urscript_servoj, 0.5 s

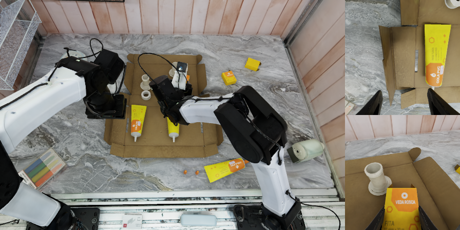R joints 42 130 77 11 51 33, 473 -56 39, 86 -27 -43, -29 -96 3, 42. L joints -24 98 74 -62 -2 -22, 301 178 98, 9 -1 -100, -2 -100 0, 63. Camera -5 8 702, 45 -3 -89, -2 -100 3
servoj([0.7312, 2.2706, 1.3486, 0.1924, 0.8877, 0.5819]) # right
rq_move(140) # right
servoj([-0.4146, 1.7031, 1.2970, -1.0741, -0.0342, -0.3902]) # left
rq_move(83) # left

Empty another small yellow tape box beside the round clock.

servoj([0.7206, 2.2811, 1.4504, -0.0661, 0.8554, 0.7513]) # right
rq_move(143) # right
rq_move(82) # left
